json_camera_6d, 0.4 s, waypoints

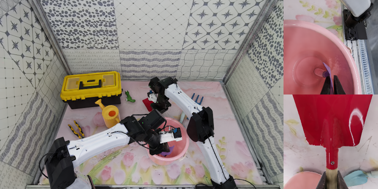R 100 114 944, -6 67 74, 85 -36 40, 18. L 111 242 711, 63 58 52, 1 66 -75, 9. Camera 889, 0 -63 -78
{"right": {"position": [0.100, 0.114, 0.944], "rotation": [-0.530, -0.650, 0.544, 0.846, -0.357, 0.397], "gripper": 0.018}, "left": {"position": [0.111, 0.242, 0.711], "rotation": [0.774, -0.484, -0.407, 0.014, 0.657, -0.753], "gripper": 0.009}}

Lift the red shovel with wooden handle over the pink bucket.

{"right": {"position": [0.099, 0.114, 0.944], "rotation": [-0.526, -0.652, 0.546, 0.848, -0.353, 0.395], "gripper": 0.000}, "left": {"position": [0.109, 0.243, 0.712], "rotation": [0.779, -0.482, -0.401, 0.015, 0.654, -0.756], "gripper": 0.026}}
